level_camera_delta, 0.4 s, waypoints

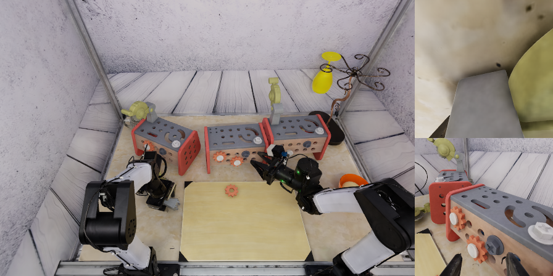R 170 687 477, -74 10 66, 66 1 75, 44. L -168 827 375, 25 97 -1, 33 -7 94, 56. Camera 848, -2 76 65, 100 2 0

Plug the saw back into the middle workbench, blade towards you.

L499500499500500500444
